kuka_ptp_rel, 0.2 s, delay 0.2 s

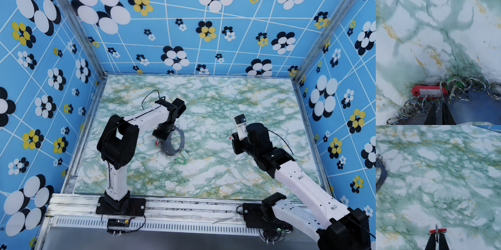R joints 29 57 37 -21 3 2, 280 -163 151, 69 32 -66, 43 -91 1, 3. L joints -30 114 82 -63 -17 -100, 323 171 44, 6 29 -95, 94 -35 -4, 7. Camera -115 12 918, 50 3 -87, 5 -100 -1

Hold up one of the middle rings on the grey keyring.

R: GRIP(0.0)
L: PTP_REL {A1 -0.04, A2 0.16, A3 0.16, A4 -0.16, A5 0.09, A6 0.06}
L: GRIP(6.8)
